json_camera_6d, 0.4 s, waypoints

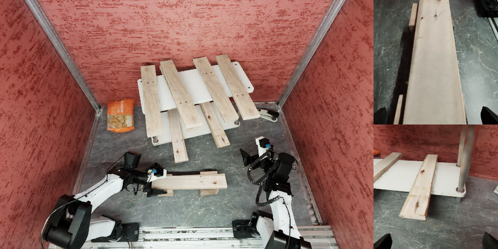R 290 104 906, -37 -58 73, 92 -33 21, 91. L -101 262 914, 85 29 44, 1 82 -57, 93. Camera 1005, -2 -56 -83
{"right": {"position": [0.290, 0.104, 0.906], "rotation": [-0.119, -0.749, -0.652, 0.921, -0.328, 0.209], "gripper": 0.091}, "left": {"position": [-0.101, 0.262, 0.914], "rotation": [0.521, -0.490, -0.699, 0.014, 0.824, -0.567], "gripper": 0.093}}

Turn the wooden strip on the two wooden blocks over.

{"right": {"position": [0.290, 0.104, 0.906], "rotation": [-0.119, -0.750, -0.651, 0.921, -0.328, 0.210], "gripper": 0.093}, "left": {"position": [-0.093, 0.250, 0.896], "rotation": [0.567, -0.480, -0.669, 0.017, 0.819, -0.573], "gripper": 0.093}}
